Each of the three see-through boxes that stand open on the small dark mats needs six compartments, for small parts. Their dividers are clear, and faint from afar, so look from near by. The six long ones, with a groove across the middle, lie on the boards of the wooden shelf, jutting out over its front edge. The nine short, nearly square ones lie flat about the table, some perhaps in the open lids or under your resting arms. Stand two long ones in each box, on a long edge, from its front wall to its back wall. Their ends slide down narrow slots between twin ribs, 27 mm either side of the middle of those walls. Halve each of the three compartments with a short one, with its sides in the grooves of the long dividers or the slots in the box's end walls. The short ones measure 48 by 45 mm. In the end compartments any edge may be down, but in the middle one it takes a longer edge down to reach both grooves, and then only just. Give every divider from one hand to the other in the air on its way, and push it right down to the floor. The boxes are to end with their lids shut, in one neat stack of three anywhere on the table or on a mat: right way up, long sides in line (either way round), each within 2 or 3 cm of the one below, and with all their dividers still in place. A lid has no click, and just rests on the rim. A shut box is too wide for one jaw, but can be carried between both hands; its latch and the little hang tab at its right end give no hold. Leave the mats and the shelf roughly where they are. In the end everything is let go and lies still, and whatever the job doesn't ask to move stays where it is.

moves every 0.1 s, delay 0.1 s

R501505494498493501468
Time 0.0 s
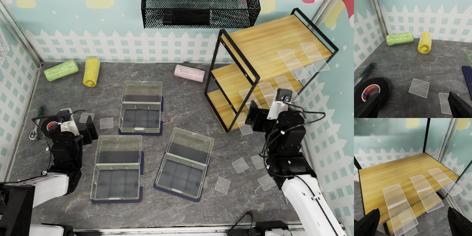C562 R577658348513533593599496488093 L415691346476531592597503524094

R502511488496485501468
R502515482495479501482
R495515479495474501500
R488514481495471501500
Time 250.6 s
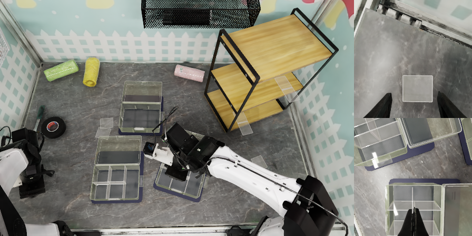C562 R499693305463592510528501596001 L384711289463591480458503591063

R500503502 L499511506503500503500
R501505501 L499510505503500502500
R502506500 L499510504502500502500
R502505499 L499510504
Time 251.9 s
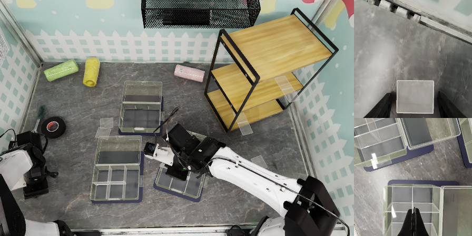C562 R499694306461592511526500597001 L383716290461590482457500591063

L502505499
L502505500
L503505500
L503505500
L503505500
R501501500 L502505499501501499480
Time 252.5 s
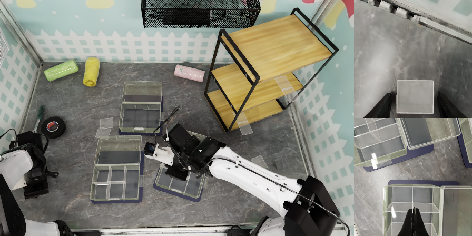C562 R499694306461592511526500597001 L383716290460590482458500591063

R502502500 L502505500501501499480
R502502500 L503505500501501498489
L504505501
R500499502 L503505501
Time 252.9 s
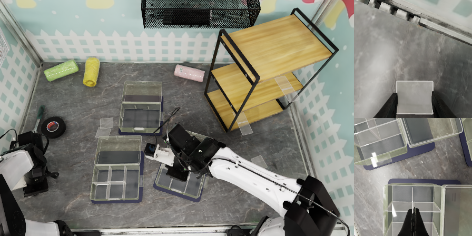C562 R500695305462592510526500597001 L383716290460590481458500591047

R499499502 L503505501
R499499502 L503505501501500498506
L503505501
L503505501
L503505501
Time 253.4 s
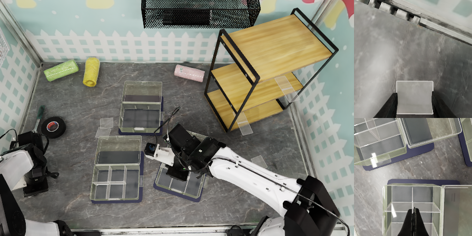C562 R500695306461592510526500596001 L383716290460590481458500591047

L503505501
L503505501
L503505501
L503505501
L504505501
R500501500 L503493500
R500503500 L503484500
R500504500 L503477501
R501504500 L502477502
R501506499 L500475504
R501506499 L500476503
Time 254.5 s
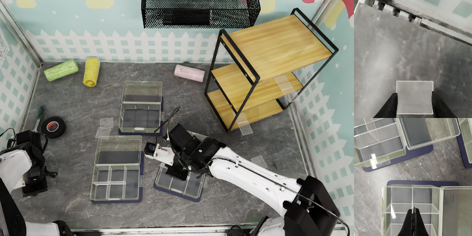C562 R499694306460591511526500596001 L383714289461590481458501591047

R501507498 L499476503
R502507498 L499476504
R502507498 L499477503
R502507498 L499478502
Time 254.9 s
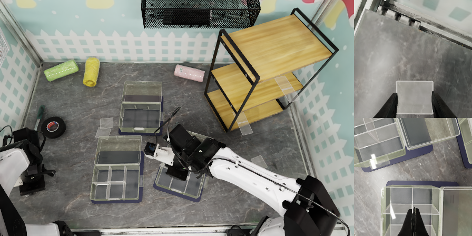C562 R499695306460591511526499596001 L384710290461590481458501591047

R501507499 L499478503
R501507498 L499479503
R502507498 L499482503
R502507498 L499484503
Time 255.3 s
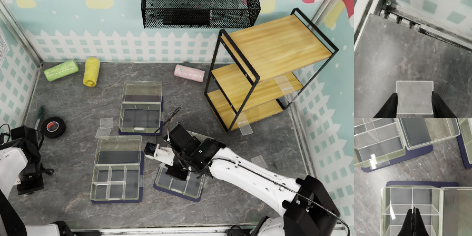C562 R499695306460591512526499596001 L384707289462590481458502591047

R502507498 L499486503
R502506498 L498487504503500500500
R502506498 L498487505504500501500
R501504499 L498487505504500501500
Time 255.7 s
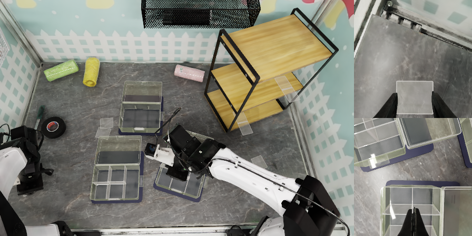C562 R500696306460591511526500596001 L384706289462590480458502591047

R500503500 L498489504503500501500
R500502500 L499493501
R500502500 L500498499
R500502500
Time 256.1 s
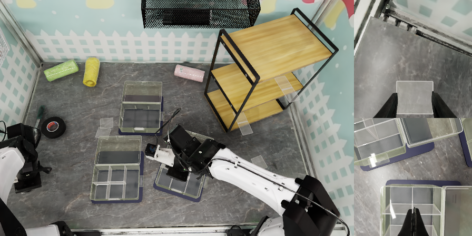C562 R500696306461591511526500596001 L383704290461590483458499591047

hold
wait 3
R502500499
R504500497
R504500497
